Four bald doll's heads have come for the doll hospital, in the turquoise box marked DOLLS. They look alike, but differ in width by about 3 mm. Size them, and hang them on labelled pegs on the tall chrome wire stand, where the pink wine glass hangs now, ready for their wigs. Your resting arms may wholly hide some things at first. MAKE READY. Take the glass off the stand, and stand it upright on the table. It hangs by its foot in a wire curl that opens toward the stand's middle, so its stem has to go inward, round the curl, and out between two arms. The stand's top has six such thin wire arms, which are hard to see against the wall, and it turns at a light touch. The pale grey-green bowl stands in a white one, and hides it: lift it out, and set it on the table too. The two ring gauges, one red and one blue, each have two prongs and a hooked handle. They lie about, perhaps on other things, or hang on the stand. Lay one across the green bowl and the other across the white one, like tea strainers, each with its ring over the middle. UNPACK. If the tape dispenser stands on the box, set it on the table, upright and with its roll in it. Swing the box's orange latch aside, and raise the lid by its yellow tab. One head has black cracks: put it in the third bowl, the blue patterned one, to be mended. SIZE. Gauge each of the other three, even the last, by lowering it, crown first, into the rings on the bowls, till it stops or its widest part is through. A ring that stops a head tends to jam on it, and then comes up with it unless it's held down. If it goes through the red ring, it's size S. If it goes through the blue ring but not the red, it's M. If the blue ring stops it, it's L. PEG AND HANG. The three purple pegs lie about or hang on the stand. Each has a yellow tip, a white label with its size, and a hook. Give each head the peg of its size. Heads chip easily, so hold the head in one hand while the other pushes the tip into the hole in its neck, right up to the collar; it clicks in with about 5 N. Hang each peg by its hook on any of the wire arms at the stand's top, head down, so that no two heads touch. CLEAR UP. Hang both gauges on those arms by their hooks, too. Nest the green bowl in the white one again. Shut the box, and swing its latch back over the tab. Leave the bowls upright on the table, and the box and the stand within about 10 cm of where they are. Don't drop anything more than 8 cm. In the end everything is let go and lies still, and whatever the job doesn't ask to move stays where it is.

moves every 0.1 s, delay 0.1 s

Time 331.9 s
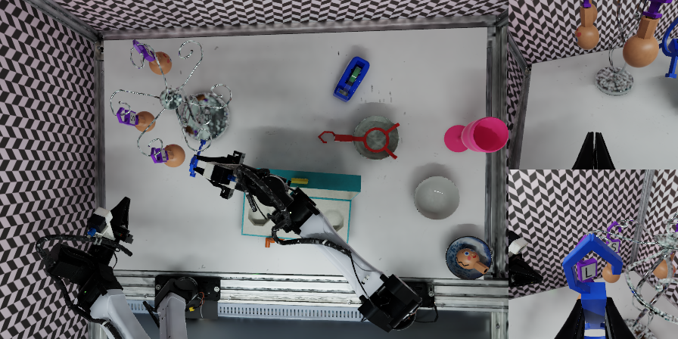C597 R446694246405500530530500595018 L396721223531535588594500467000

R503506503
R502505502
R500503500
hold
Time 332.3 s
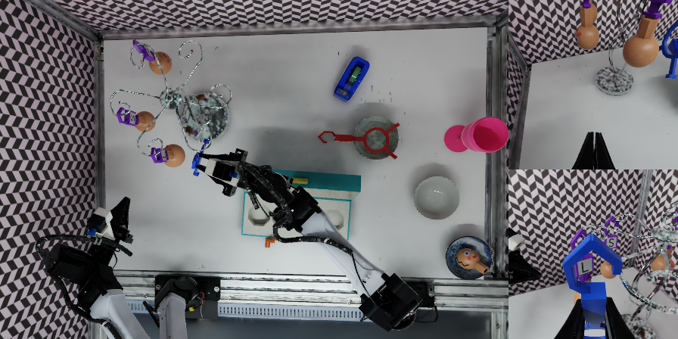C597 R447695247405502530530501595018 L396721223531535588594500467000

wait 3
R501501502
R503502505500499501490
R504501508
R505501512
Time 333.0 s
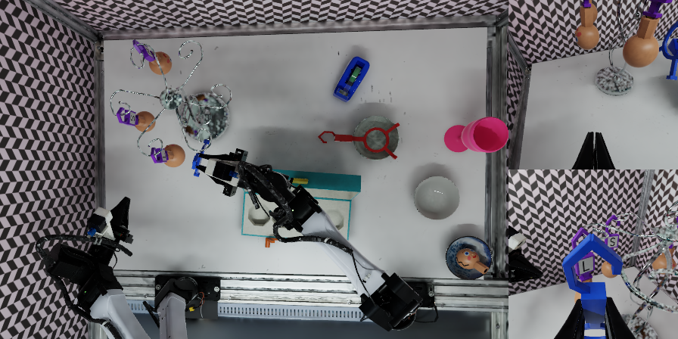C597 R447696248404503529529501596018 L396721223531535588594500467000

R504499513501500501490
R503498512502500502490
R501503509
R500509506500501501490
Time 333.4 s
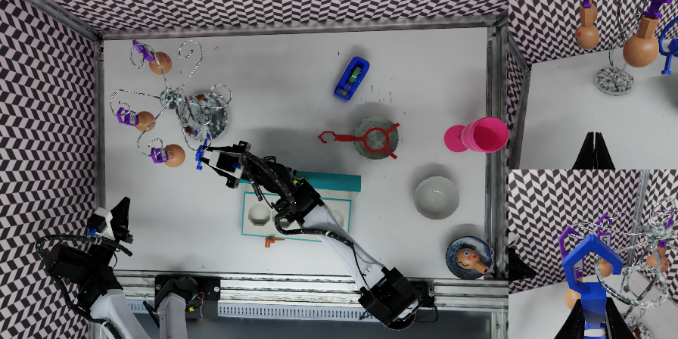C597 R449696251405502530530501595018 L396721223531535588594500467000

R499507503
R499502501
hold
hold
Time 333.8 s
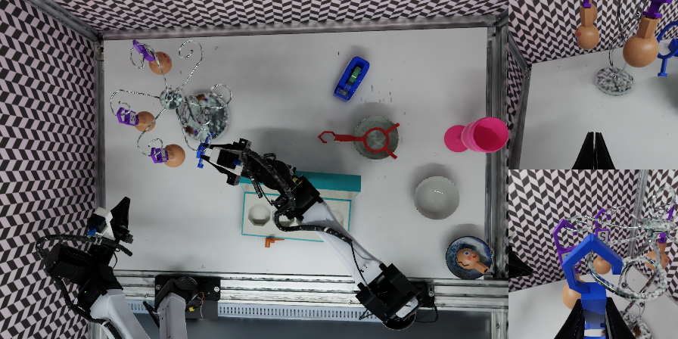C597 R449699252405503530530502595018 L396721223531535588594500467000

R500501501
R499503501502500502490
R498507501
R498512501
R499512501499500500490
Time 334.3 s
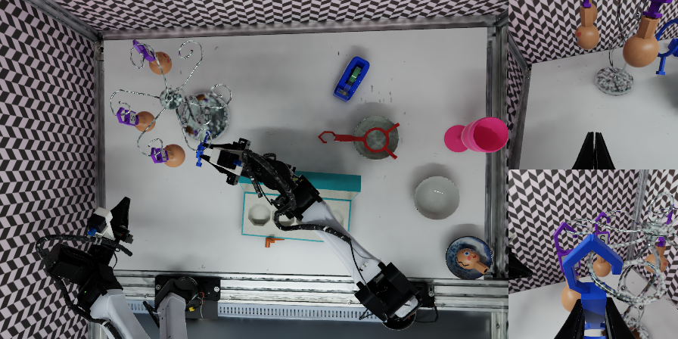C597 R448698253405501530530500595018 L396721223531535588594500467000

R500510500
R500509499499500499518
R500508499499500499518
R500508499499500499516
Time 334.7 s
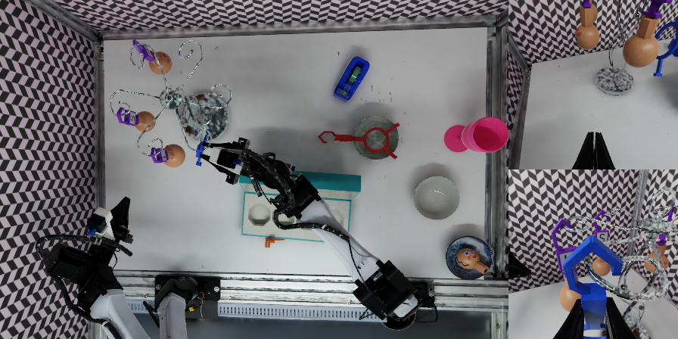C597 R448699253405500530530500595026 L396721223531535588594500467000

R500511499
R500511499497500498500
R500509499498500498500
R500504499
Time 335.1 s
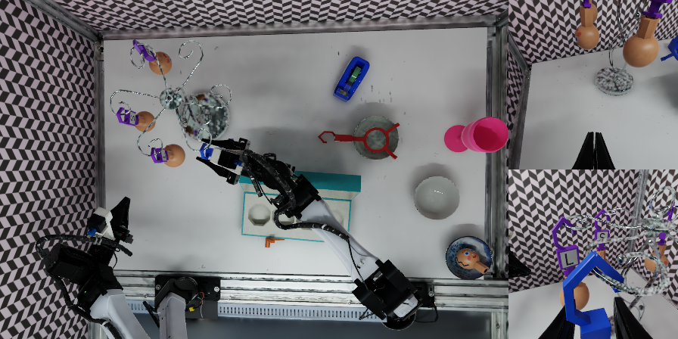C597 R448700253405500530530500595035 L396721223531535588594500467000

R500500498500499500500
R511499495
R522499492
R537506492494505497500
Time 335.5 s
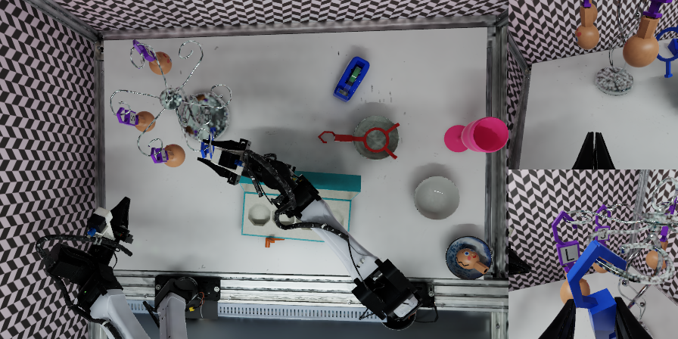C597 R449704252404502529529501596035 L396721223531535588594500467000

R548499495491511495500
R560493491484523490500
R567497487476534484500
R571501479470540479519
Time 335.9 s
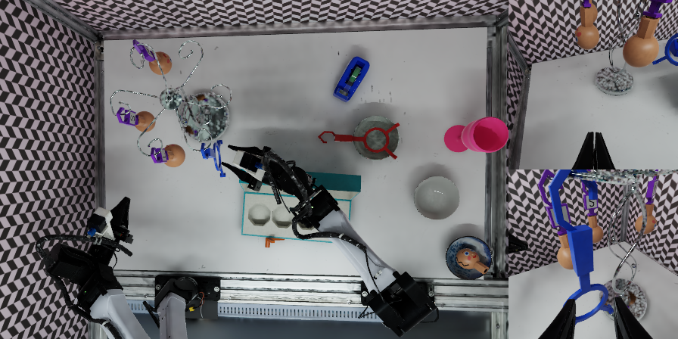C597 R463711249409516539541510591035 L396721223531535588594500467000

R571506474467543477519
R567516469466543475510
R567525467464543473500
R566525470465543473500
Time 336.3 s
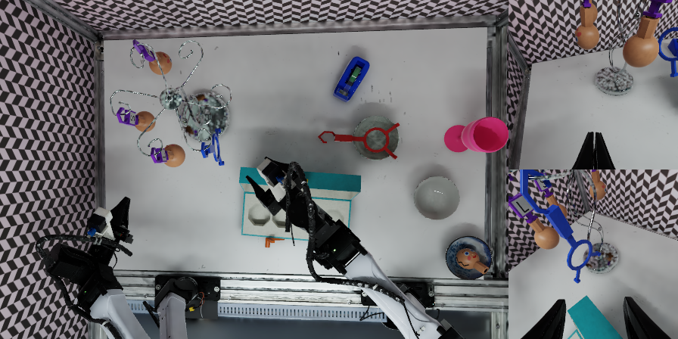C597 R481708241434546560573520565053 L396721223531535588594500467000

R567520469467543473500
R563517470468543474500
R559521471468541474500
R550526474470537476500
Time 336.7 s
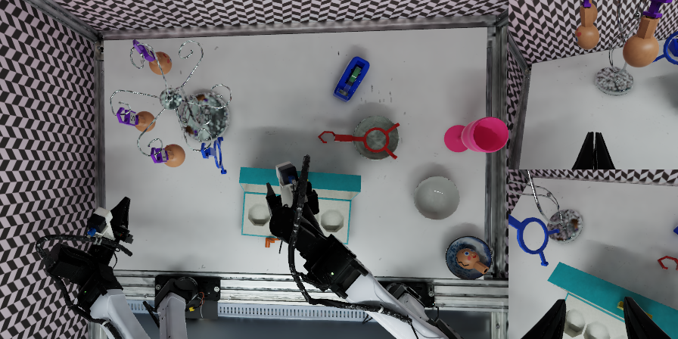C597 R494710235469574559595517528053 L396721223531535588594500467000

R545525475472532477500
R530514484481523484500
R518504492489514490500
R515499494495508493500
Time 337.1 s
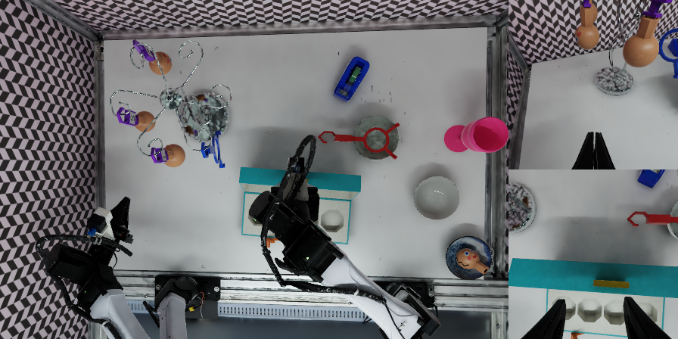C597 R500717232498590543600504497053 L396721223531535588594500467000

R513496495498505495500
R512496495499504495500
R511495497500503496500
R510495498500503496500
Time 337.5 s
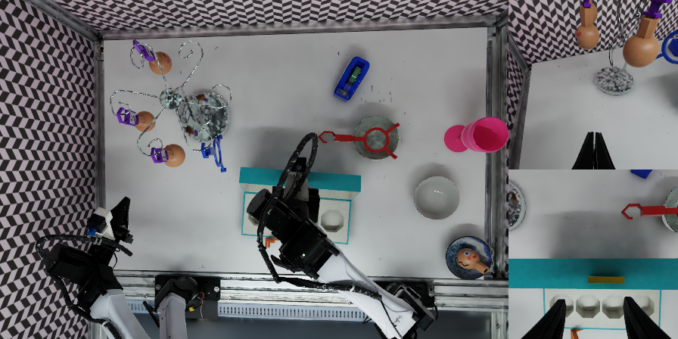C597 R501717231500591541600503495053 L396721223531535588594500467000

R510495499500502496500
R508496499500502497500
R506498499500501497500
R504500499
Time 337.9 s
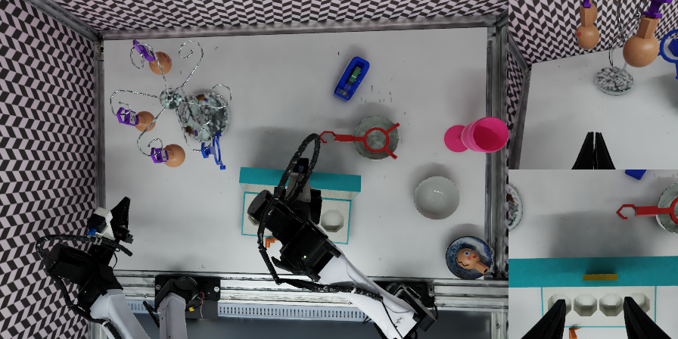C597 R502716231502591541600500493053 L396721223531535588594500467000

hold
hold
hold
hold
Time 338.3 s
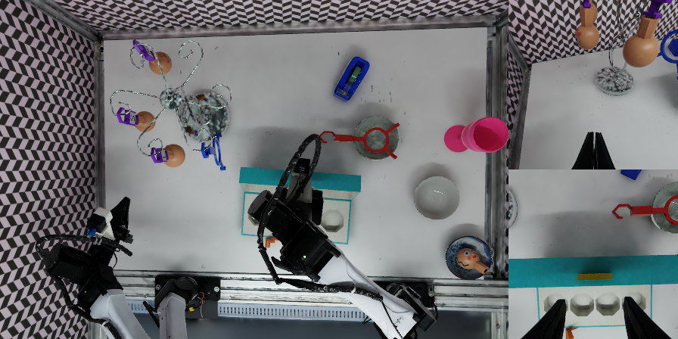C597 R503716230504591541600499493053 L396721223531535588594500467000

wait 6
R494507508502499503500
R490515517504499504500
R493525519503499503500
R498530519
R503528514500499500500
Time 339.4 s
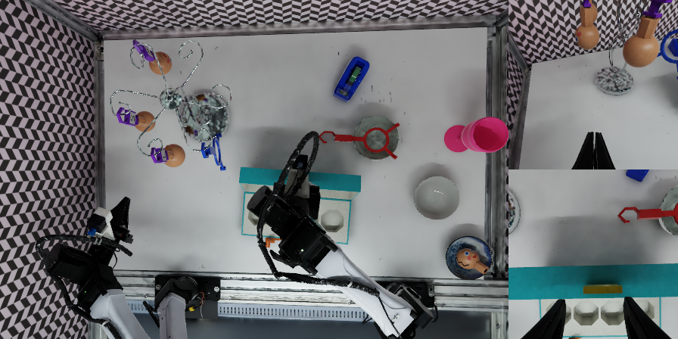C597 R502721234503590543600501492053 L396721223531535588594500467000

R506524507498500499500
R505521498495499498500
R504518493494498498500
R504517490493498498500
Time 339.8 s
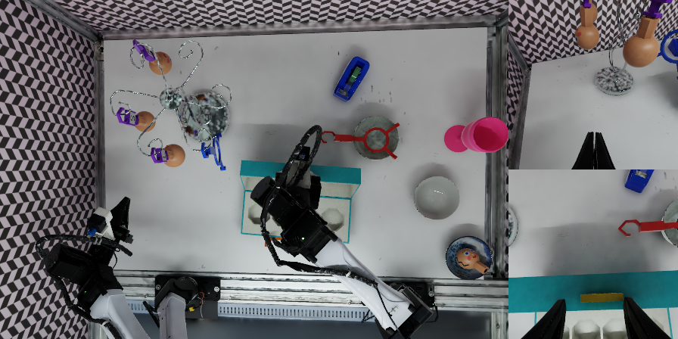C597 R503724239503588548600502490053 L396721223531535588594500467000

R504517489492498498500
R504516489492498498500
R504516488492498498500
R504516488492498498500
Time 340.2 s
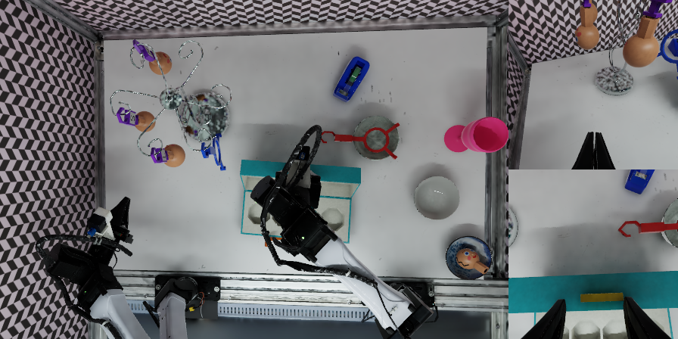C597 R503724240503588548600502491053 L396721223531535588594500467000

R504514489493498498500
R502505495496499499500
R499498501
R498498501
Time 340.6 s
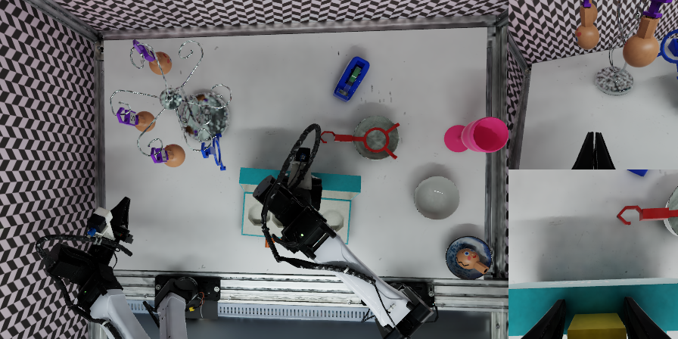C597 R504728237504591541600499492053 L396721223531535588594500467000

R498498501
R499498501
R499498501
R499498501
R499498501
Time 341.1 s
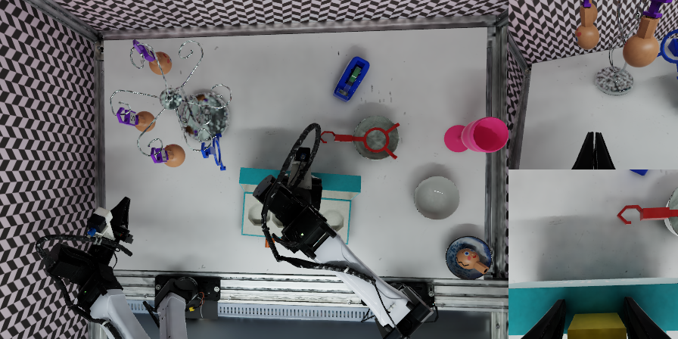C597 R504728236504591540600499492053 L396721223531535588594500467000

R499498501
R499498501
R499498501
R500498501501500501495
R500498502502500501495
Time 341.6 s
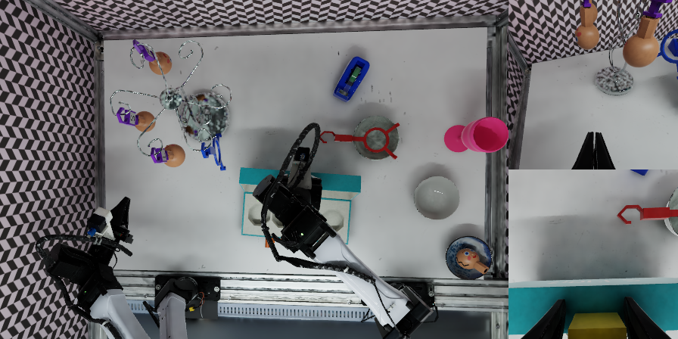C597 R504728236504591540600499492053 L396721223531535588594500467000

R500498501502500501495
R501499500501500500495
R501499501501501500495
R501499501501501500495
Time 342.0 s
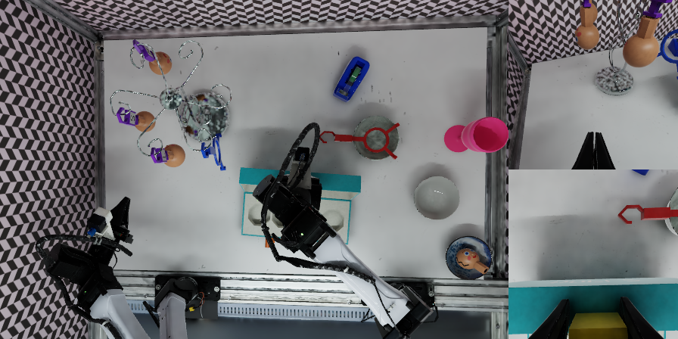C597 R504728236504592540600499493045 L396721223531535588594500467000

R501499500501501500495
R501499501501501500495
R500499501501501501495
R500499501501500501495
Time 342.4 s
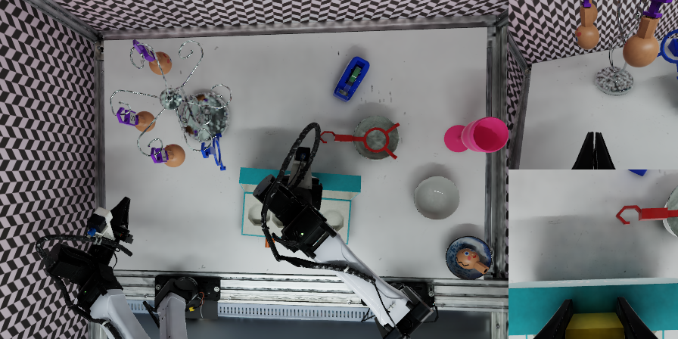C597 R504728237505591540600498492040 L396721223531535588594500467000

R500499501501500501495
R499499501501500501508
hold
hold
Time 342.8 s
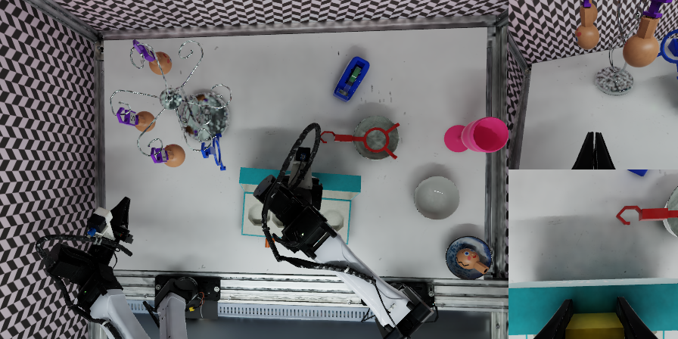C597 R504728237504591541600499493040 L396721223531535588594500467000

hold
R499489502514504502500
R497480502527508503500
R497477489535509502500
R497474477537509502500
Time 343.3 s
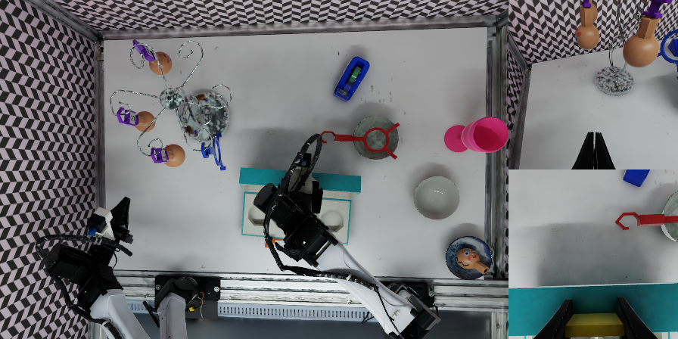C597 R504728236505585552600500491040 L396721223531535588594500467000

R499482465532507500500
R501490460526505499500
R501499457514504499500
R501507455503502499500
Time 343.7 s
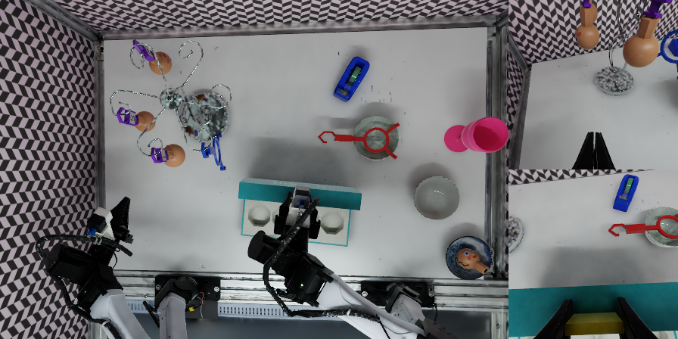C597 R504725224508565576599500489040 L396721223531535588594500467000

R500512456
R499516455496501500500
R498521454496500501500
R496527455494500502500
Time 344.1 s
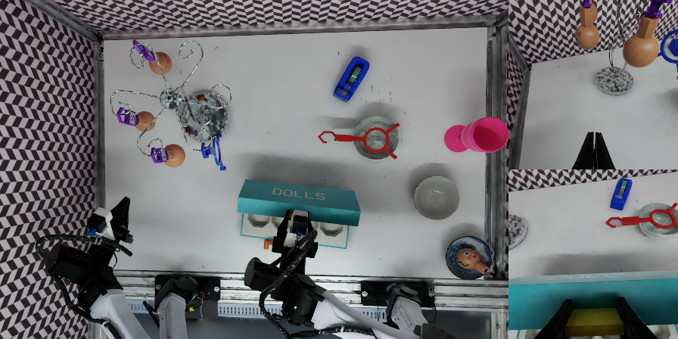C597 R503726214509560580599501488040 L396721223531535588594500467000

R495533457493500502500
R494537460493501503500
R494542463493501503500
R493547465492501503500
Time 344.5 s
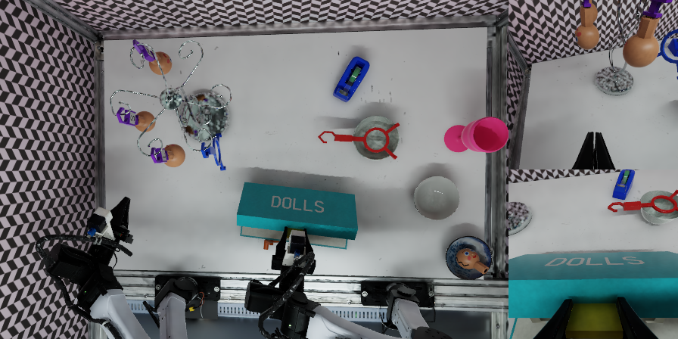C597 R502732202506558581600502491040 L396721223531535588594500467000

R493552469492501503500
R492555473491502503500
R493557478491502503500
R492560480490502503500
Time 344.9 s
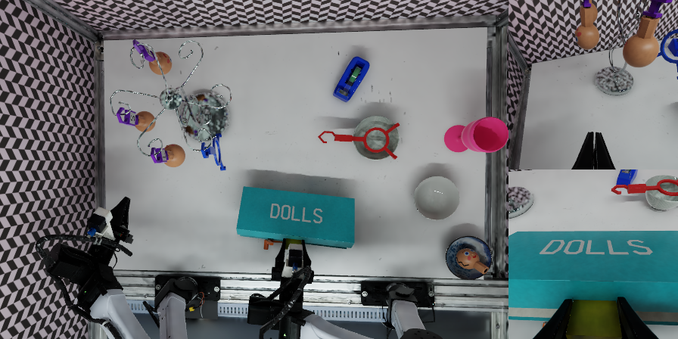C597 R501739194504557582600501494041 L396721223531535588594500467000

R493557485490503502500
R493549489492502502500
R496536493494502501500
R500528495496501499500
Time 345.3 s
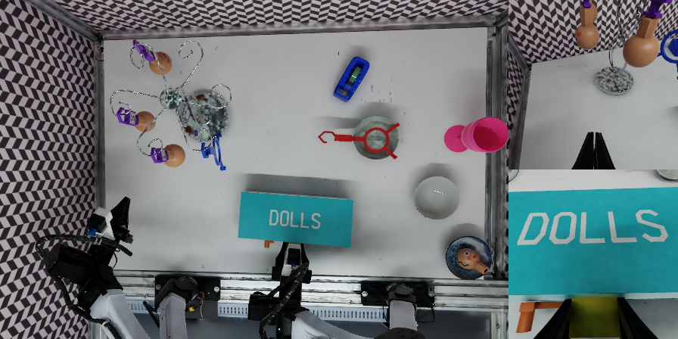C597 R501754190505562578600500493040 L396721223531535588594500467000

R500520496497501498500
R500516496497501498500
R501516496497501498500
R501516497497501498500
R501516497497501498500
R501516497497501498500
R501516497497501498500
R501516497497501498500
R501516497497501498500
R501516497497501498500
R501516497497501498500
R501516497497501498500
R501516497497501498500
R501509499499500499514 L507513488486493496500
